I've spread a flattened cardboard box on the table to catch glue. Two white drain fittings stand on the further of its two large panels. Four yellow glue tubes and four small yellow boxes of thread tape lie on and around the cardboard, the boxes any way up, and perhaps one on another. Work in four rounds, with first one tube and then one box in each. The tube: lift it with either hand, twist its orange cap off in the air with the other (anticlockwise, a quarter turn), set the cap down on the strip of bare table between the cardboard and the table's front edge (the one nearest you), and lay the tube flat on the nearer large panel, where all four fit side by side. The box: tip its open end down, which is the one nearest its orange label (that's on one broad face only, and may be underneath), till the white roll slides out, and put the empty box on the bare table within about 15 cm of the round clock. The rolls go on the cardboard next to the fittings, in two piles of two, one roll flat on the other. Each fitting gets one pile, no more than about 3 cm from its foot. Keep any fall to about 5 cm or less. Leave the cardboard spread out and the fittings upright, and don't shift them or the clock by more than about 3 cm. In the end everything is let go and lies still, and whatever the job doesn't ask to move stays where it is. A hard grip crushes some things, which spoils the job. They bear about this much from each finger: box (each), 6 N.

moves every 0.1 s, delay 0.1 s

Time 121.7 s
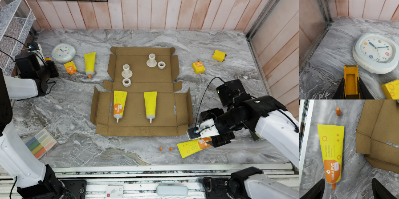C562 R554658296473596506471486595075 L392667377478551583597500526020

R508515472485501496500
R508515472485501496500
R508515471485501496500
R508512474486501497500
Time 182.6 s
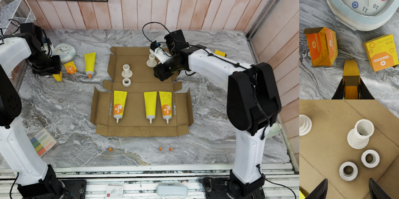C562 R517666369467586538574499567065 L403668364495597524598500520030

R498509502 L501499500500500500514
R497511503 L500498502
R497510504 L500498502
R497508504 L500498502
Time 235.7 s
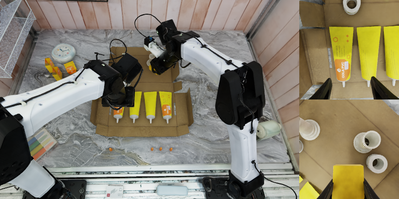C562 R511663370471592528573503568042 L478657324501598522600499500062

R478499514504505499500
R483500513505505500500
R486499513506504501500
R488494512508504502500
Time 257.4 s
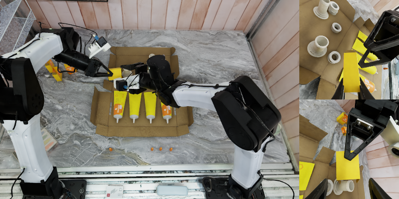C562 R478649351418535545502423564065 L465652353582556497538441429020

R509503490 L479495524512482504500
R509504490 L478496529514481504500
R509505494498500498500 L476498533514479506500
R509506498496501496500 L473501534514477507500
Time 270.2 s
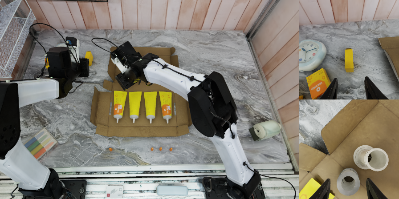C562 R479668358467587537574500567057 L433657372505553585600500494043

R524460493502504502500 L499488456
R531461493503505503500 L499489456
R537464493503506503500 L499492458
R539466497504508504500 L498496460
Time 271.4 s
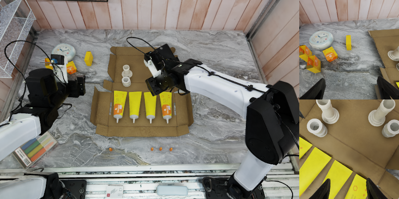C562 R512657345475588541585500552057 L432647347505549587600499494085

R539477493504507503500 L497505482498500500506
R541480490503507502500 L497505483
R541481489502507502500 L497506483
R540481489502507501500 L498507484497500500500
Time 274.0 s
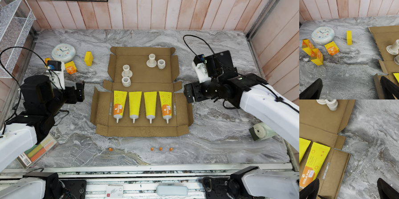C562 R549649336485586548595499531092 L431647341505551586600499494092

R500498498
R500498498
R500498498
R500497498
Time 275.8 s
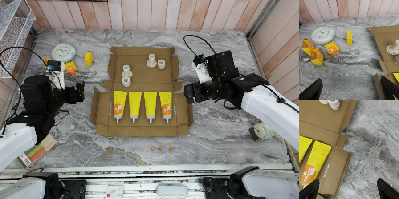C562 R549648335484586548595499532092 L431647341505551586600499494092

done
